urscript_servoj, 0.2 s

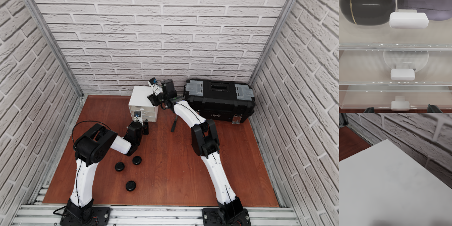R joints 26 146 132 -14 -17 -10, 606 50 157, 62 64 -46, 72 -69 1, 44. L joints -28 126 55 52 -24 -9, 494 110 48, 95 -6 -32, -5 -100 4, 46. Camera -116 -48 884, 63 -1 -78, 1 -100 1
servoj([0.4577, 2.5457, 2.3012, -0.2485, -0.3031, -0.1769]) # right
rq_move(126) # right
servoj([-0.4956, 2.2052, 0.9634, 0.9009, -0.4105, -0.1646]) # left
rq_move(120) # left

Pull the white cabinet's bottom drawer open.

servoj([0.4566, 2.5595, 2.3281, -0.2866, -0.3069, -0.1826]) # right
rq_move(128) # right
servoj([-0.5044, 2.2100, 0.9486, 0.8486, -0.4093, -0.1636]) # left
rq_move(124) # left
